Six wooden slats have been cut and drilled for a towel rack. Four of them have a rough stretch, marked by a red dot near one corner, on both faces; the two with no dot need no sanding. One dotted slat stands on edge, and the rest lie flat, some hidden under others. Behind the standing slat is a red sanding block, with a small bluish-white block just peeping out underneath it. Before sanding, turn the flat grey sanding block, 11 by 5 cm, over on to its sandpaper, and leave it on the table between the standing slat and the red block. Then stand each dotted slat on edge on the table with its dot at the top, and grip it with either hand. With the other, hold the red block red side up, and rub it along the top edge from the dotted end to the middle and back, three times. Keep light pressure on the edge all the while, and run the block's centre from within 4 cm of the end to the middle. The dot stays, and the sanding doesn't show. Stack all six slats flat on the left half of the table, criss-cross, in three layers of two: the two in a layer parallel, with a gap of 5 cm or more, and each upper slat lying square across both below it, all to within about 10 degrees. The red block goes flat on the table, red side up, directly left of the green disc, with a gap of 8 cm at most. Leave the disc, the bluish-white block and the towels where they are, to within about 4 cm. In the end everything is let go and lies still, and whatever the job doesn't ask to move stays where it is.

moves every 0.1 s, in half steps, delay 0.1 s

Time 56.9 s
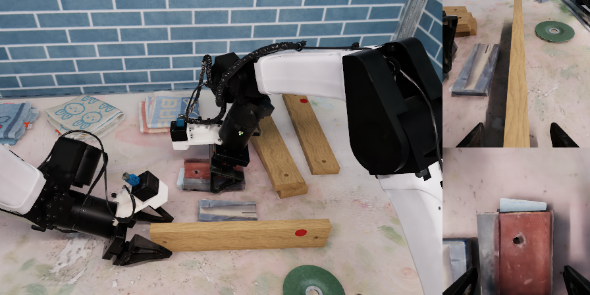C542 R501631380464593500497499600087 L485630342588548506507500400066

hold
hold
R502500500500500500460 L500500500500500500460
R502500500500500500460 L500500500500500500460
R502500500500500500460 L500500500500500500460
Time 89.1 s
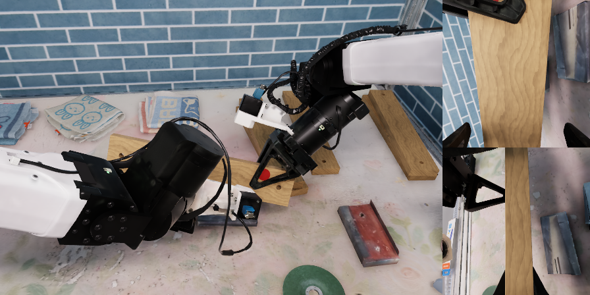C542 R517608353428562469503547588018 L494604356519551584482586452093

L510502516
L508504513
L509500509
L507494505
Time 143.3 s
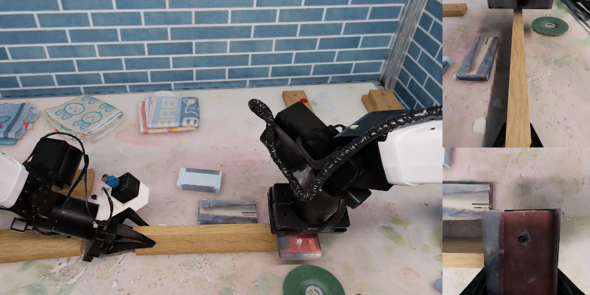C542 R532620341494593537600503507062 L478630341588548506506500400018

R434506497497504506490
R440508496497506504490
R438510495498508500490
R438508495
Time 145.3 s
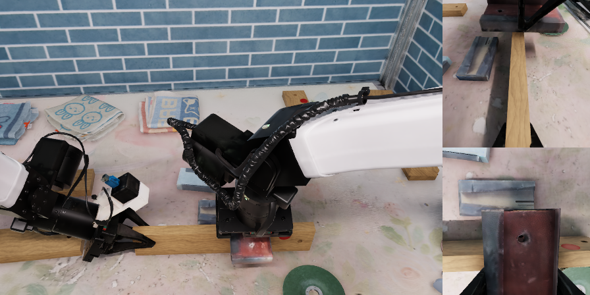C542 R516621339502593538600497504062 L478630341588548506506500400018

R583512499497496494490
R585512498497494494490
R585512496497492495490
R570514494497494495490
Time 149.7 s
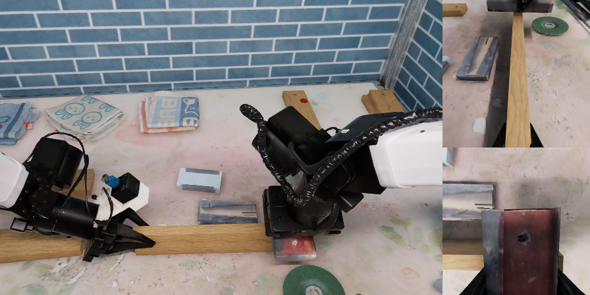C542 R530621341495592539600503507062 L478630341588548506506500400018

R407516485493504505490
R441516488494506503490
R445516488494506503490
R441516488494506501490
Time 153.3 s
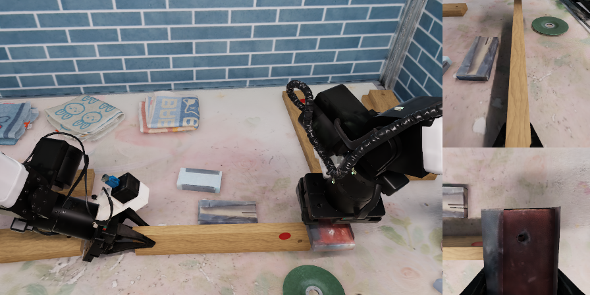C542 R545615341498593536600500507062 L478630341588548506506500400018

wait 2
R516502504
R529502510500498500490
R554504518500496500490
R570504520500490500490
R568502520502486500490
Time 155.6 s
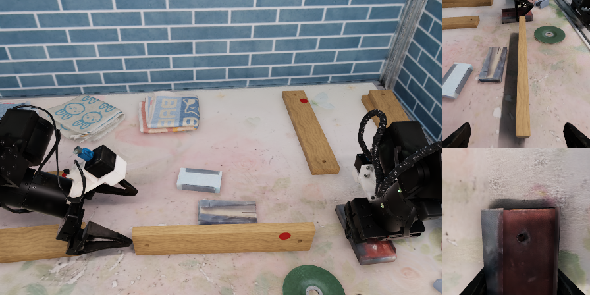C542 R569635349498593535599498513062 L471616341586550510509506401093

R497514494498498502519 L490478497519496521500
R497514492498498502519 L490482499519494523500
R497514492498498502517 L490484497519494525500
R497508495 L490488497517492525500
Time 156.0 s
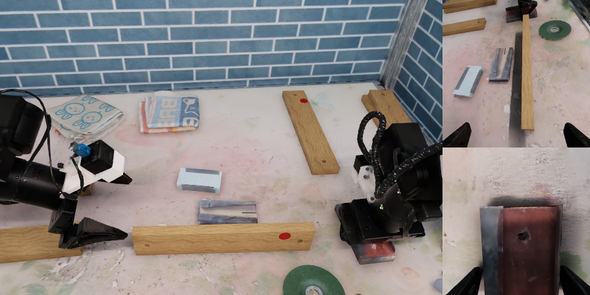C542 R569636349497593535599498513080 L470610342581555519509519402093

R498482500 L488490496517490525500
R497460504502500500500 L488492496515490524500
R496430501502498502500 L488494496515490524500
R493402505504496503500 L488494496513490524500
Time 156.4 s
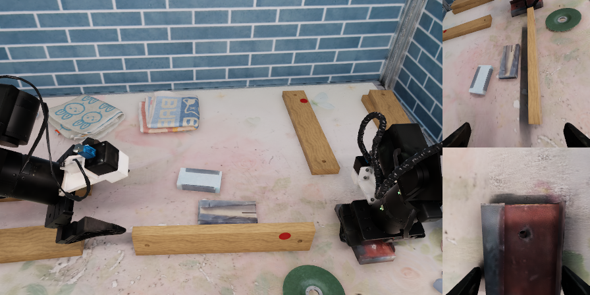C542 R569635348497594534599498514080 L469606342575560528509532406093

R491402507506494503500 L488498496509490519500
R480418497504482503473 L486496498511490520500
R470436484499470504473 L486492500515488520500
R458444480499458504486 L486488500517488523500
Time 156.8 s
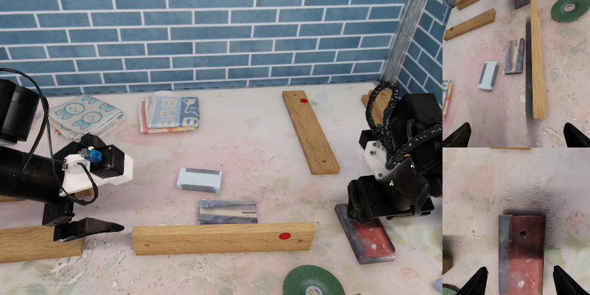C542 R568623350494592538598499518060 L469604342569564535508540409093

R448444485503450506500 L486488500519488523500
R439450487507444507500 L484488502519488525500
R437458487509442509500 L483488504519486525500
R437462489511442510500 L483486504521486525500
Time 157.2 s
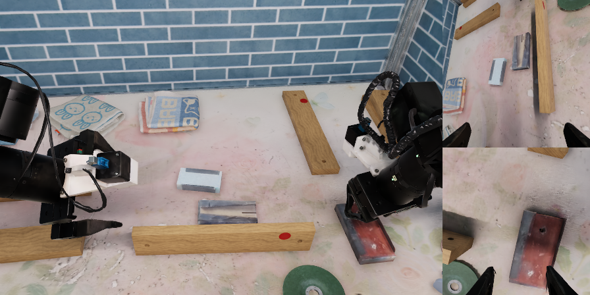C542 R562618348484592535592501539053 L468601341562566543506551414093

R437462491510442512500 L481482505523486525500
R436462495512440512500 L481480507523486523500
R434462495512440512500 L481478509523486523500
R432466493512440512500 L480476511523486523500
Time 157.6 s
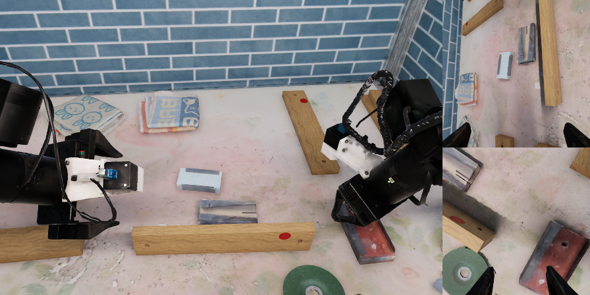C542 R554616346470590531576503565053 L468599341552567553502561421093

R433470491510438512500 L480474511525486524500
R435472489509438511500 L480468513527486524500
R435470489509440511500 L482464514529486524500
R433470489510440514500 L480460513531486525500
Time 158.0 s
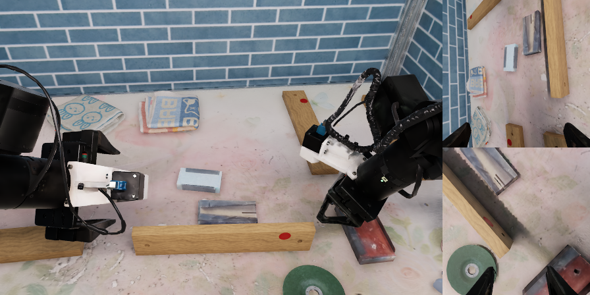C542 R546615346459588524555503583053 L467597341543566561498569427093

R433470487510440514500 L480456515531486523500
R433472485508440513500 L479454517533486523500
R436470483508440513500 L479452517533486523500
R436470483508440513500 L482452516533486523500
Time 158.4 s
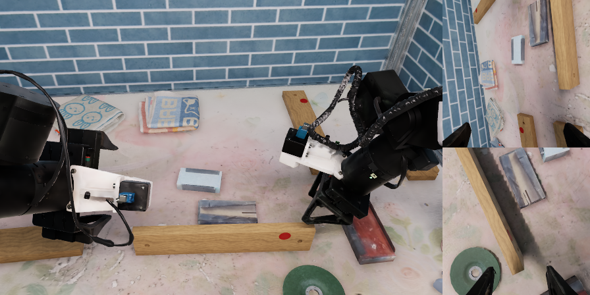C542 R539614345451586515533502594053 L466595341536564568492575434093

R436470481508440513500 L481448518533486521500
R452474483505456511500 L481452518526488514500
R462488483503464510500 L483454518525488512500
R472498484501472508500 L486454516525488510500
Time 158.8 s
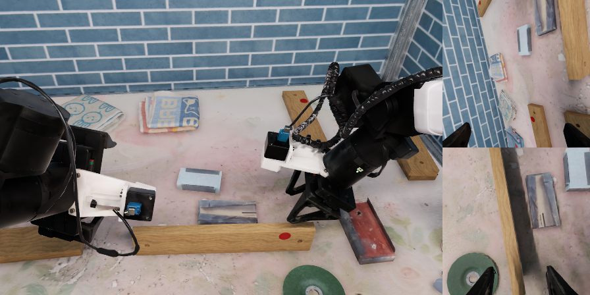C542 R532612344445583506509499600053 L465592341528560575485580442093

R472504486501476508500 L490454513525490510500
R473502488501480508500 L490456513522492505500
R477500491501486508500 L490458515520492503500
R481502491501490506500 L492460513518492501500
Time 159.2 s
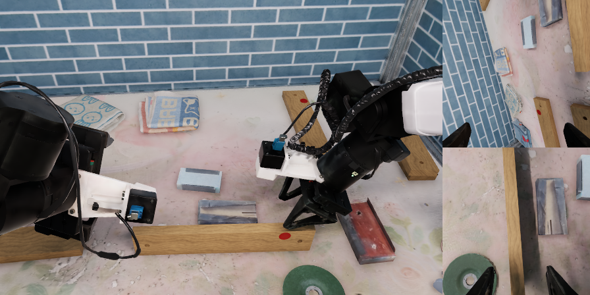C542 R530615344444583501499499600053 L464591341523557579482582446093

R483506490499492506500 L496462512516494500500
R486512488497492506500 L498462512516494500500
R485510490497494506500 L496464512514494498500
R485504490497494506500 L498464512514494498500
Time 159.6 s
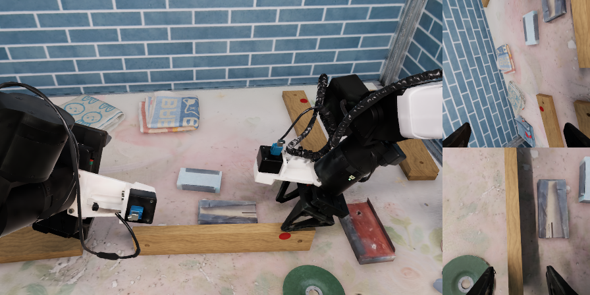C542 R530617344444583500497498600053 L463590341521555581480583448093

R487496490497496506500 L498466512513496496500
R487492490497496506500 L501466510513496496500
R488494488497496506500 L501468510511496495500
R488494488497496506500 L499476506508498497500
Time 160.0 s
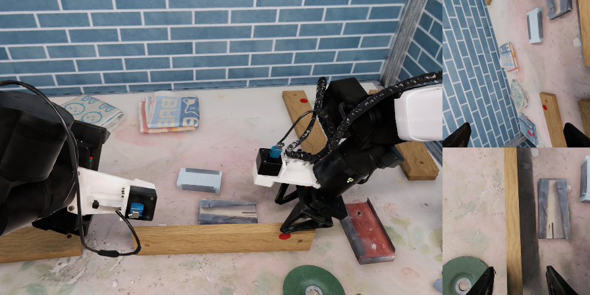C542 R529618344443582500496497600053 L463587342520552583481585451093

R489494490497496504500 L499488504
R493494493
R497496495
R498496498 L500504498
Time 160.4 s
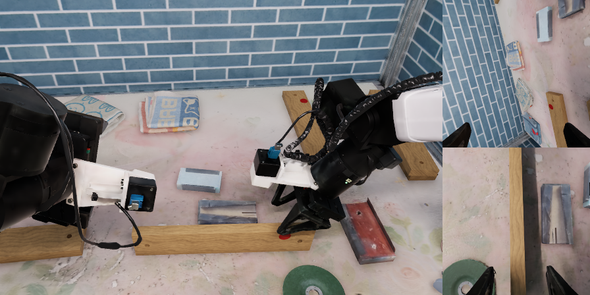C542 R528617343442581499495498600053 L463585343520549585482587453093

L500504498
L500504498
L500504498
L500504498
L500504500
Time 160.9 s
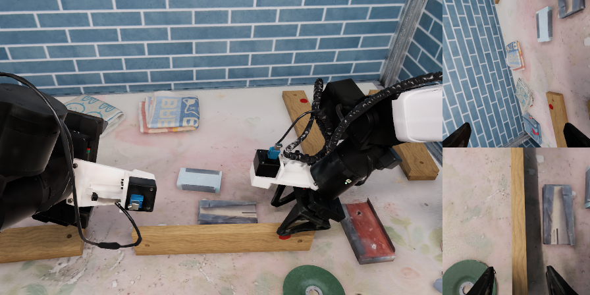C542 R528617342442581498495499600053 L463585343520549585482587453093

R500496502 L500504500
R499496504 L500504500
R499496504 L500504500
R499512504 L500504500
R499526504 L500504500
R499554504
R502580502
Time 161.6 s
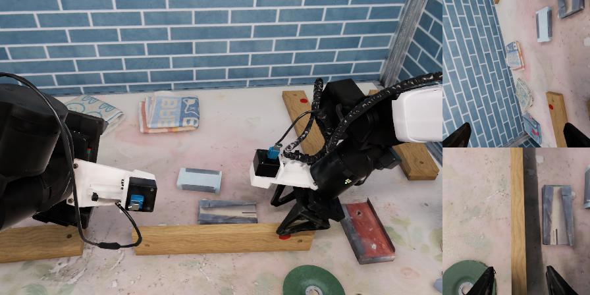C542 R527618343441581499495497600053 L463585343520550584482587453093

R502584500
R499570504
R499544510
R499530510
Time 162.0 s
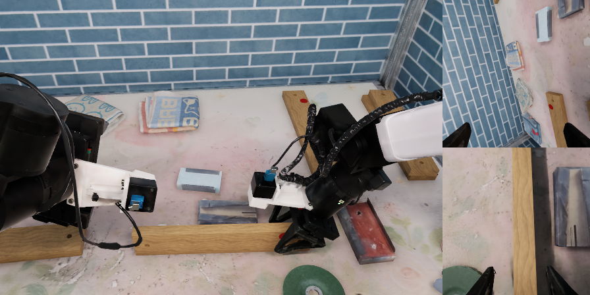C542 R528628342442582496495500600053 L463585343520550584482587453093

R499522506
R502520500
R505518497
R505520495
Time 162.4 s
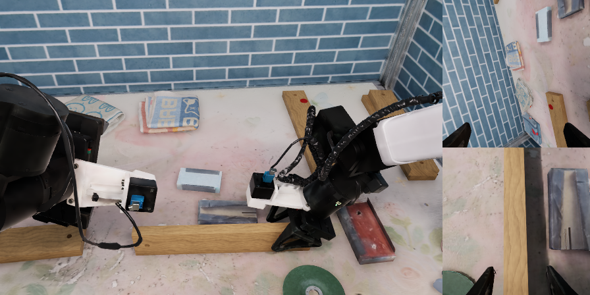C542 R527629343441581499495497600053 L463585343520550584482587453093

R505518495496500499460
R505518493496500499460
R505516495496500499465
R505512497498500498482
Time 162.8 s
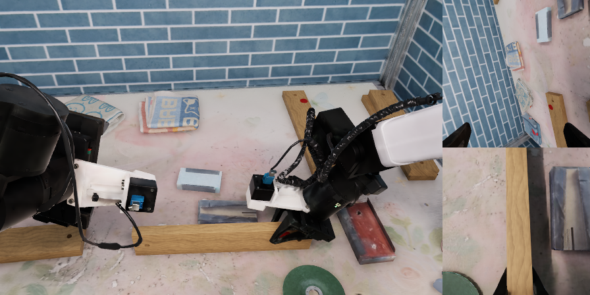C542 R527630343441581498494498600018 L463585343520550584482587453093

R505512497498500498482
R505512497498500498482
R505512497
R505512497
R502486500500502500490 L510506499
R501462506502502500490 L520510501
R497444508492504501490 L546518502
R494426513481506503490 L566522507
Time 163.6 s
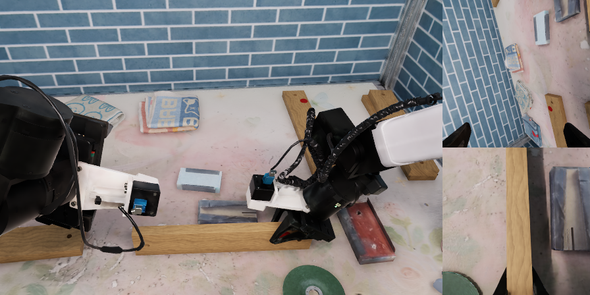C542 R527630342442581497494500600018 L466587342521552583479585452093

R492428515485506506490 L555512512505492495500
R477430519478508513490 L554502516508490489500
R471438516467510518490 L562490519510488485500
R468444514465508519490 L560486518510490485500
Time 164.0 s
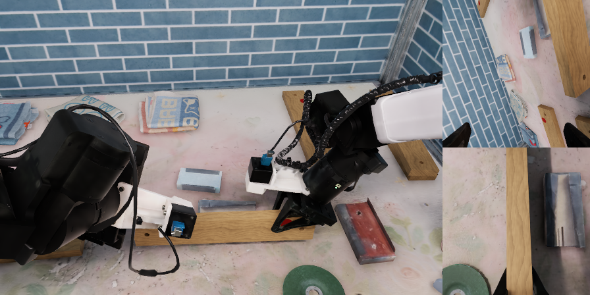C542 R527624345444582490497510599018 L476595342520555581475583450093

R461432519462510523490 L568494520510492485500
R459422517462510527490 L562492521510490485500
R459422517464510527490 L559492522510490485500
R462424513466510528490 L551492527510492487500
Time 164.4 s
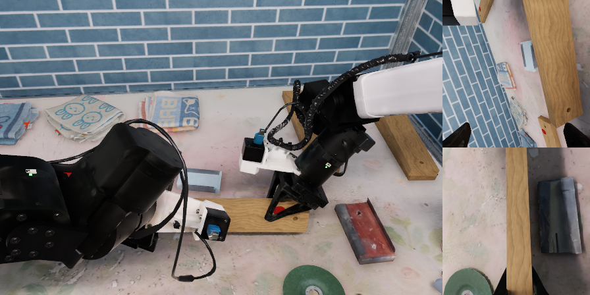C542 R524621349442579481500523597018 L485598343520555581475583450093

R467426505468510526490 L536490533510492487500
R469430504470510524490 L528490534510492487500
R471432502474510525490 L524490532510494489500
R473436504477508523490 L520488531508494489500
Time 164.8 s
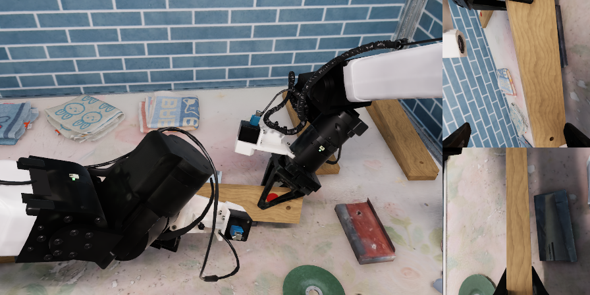C542 R521617351438574474503535594018 L491601345520554582477584450093

R475440503481506524490 L514484528507494491500
R475440505483506522490 L513484526507496491500
R477440503485506522490 L511486526507498493500
R477440505485508522490 L511490526505498493500
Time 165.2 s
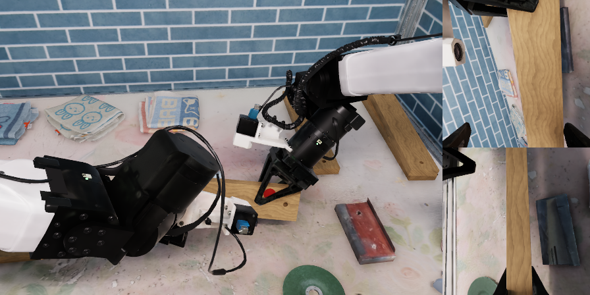C542 R520616351436571470504541591018 L492601348520553583479585451093

R477440507487508522490 L511494526505498495500
R479444505489506521490 L509492519505498495500
R479446505491506521490 L510488516505500495500
R481448503493504519490 L508484513505500495500
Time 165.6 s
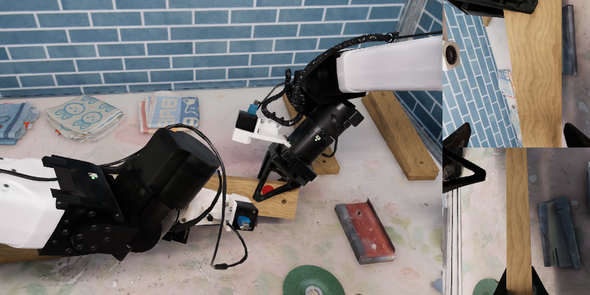C542 R519615352435569469505545589018 L492603350520552583480585451093

R481448503493504519490 L506486513505498495500
R481450503493504519490 L507486511505498497500
R481450503495504520490 L507486511505498497500
R484456502495504520490 L505488511
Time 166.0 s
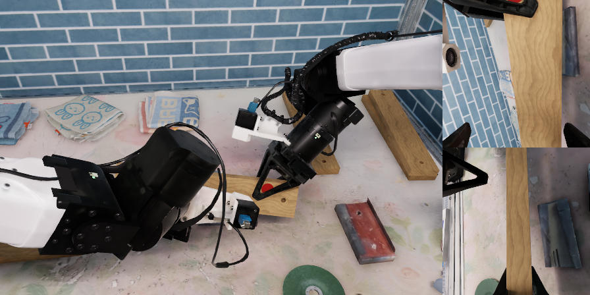C542 R519613352434568468504546589018 L493602351520552583481585452093

R488466500496504516490 L501492506
R490474497496502512490 L499496504
R492482499499502508490
R494486499
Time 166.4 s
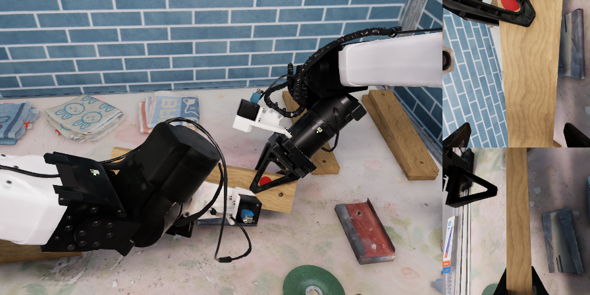C542 R517610352430563467503549587018 L494601351521550584482586453093

R498492502
R500494502
R500496502
R500496502
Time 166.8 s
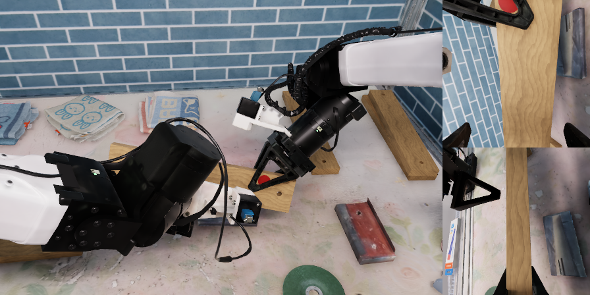C542 R517609352429562467503550587018 L493601352520550584482586453093

R500496502
hold
hold
hold
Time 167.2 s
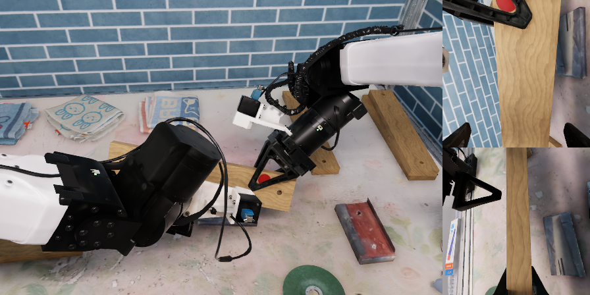C542 R517608352428562468503549587018 L493601352520550584482586453093

hold
hold
hold
hold
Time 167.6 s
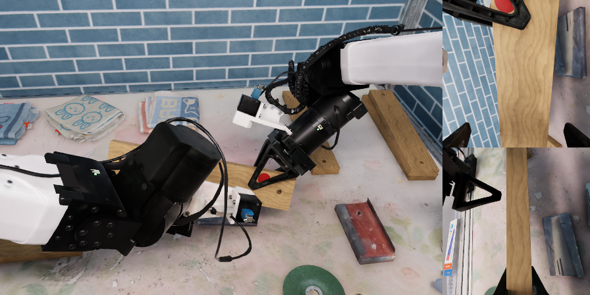C542 R517608352428562468503548588018 L493601352520550584482586453093

hold
L503506505
L505512509498498498500
L508516515
L507516519
L509510519501498494500
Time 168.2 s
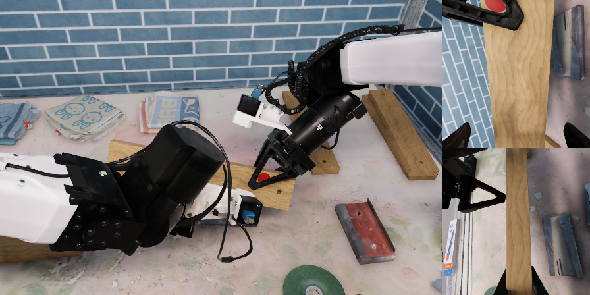C542 R517608352428562468503548588018 L493604353518551584481586452093

L512506518501500492500
L512502512501502492500
L512502512499502494500
L512504514
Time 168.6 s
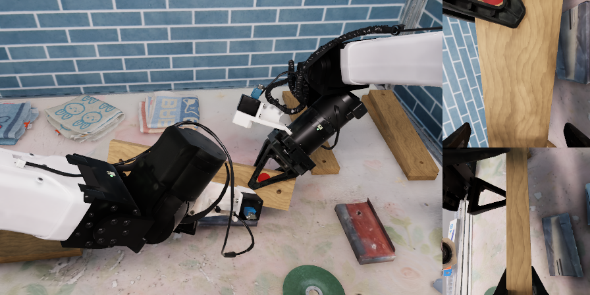C542 R517608352428562468503548588018 L494605355518550584483586452093

L512506514
L509506509
L508502503
L508500501
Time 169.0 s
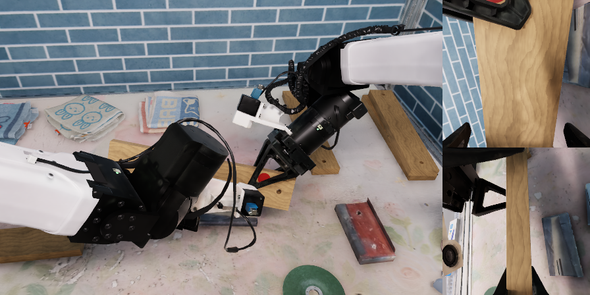C542 R517608352428562468503548588018 L494606357518551584484586452093

L506500499
L506500499
L506500499
L504500499
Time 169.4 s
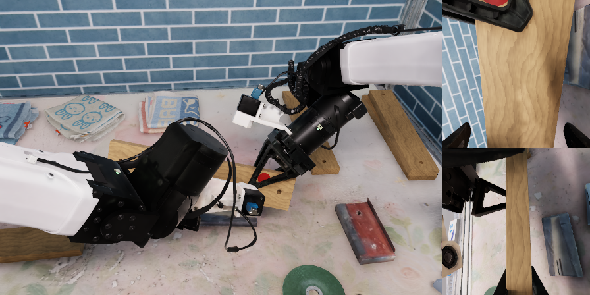C542 R517608352428562468503548588018 L495605357518551584484586452093

hold
hold
hold
hold
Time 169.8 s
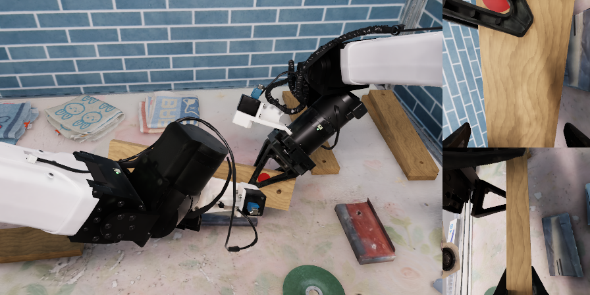C542 R517608352428562468503548588018 L496605357520551584484586452093

hold
L498500500502500500460
L498500500502500500460
L498502500500500500460
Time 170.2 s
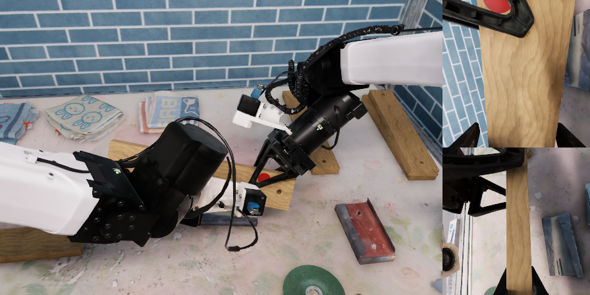C542 R517608352428562469503548588018 L496606357520551584484586451058

R502504498 L500498502502500498460
R502504498 L500498502502500498460
R502502498 L500498502502500498460
R502504498500498498530
